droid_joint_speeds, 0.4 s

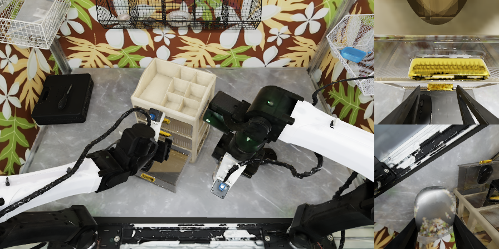R joints 58 79 82 -84 1 -92, 131 -93 208, 8 11 -99, 50 85 14, 55. L joints -48 64 29 4 -21 -12, 270 95 139, 80 -35 -50, -40 -92 -1, 67. Camera -149 17 761, 60 0 -80, 0 -100 0

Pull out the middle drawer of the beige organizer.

[0.00, 0.00, 0.01, 0.00, 0.00, 0.00, 0.86, 0.01, 0.00, -0.01, -0.01, 0.01, -0.01, 0.28]
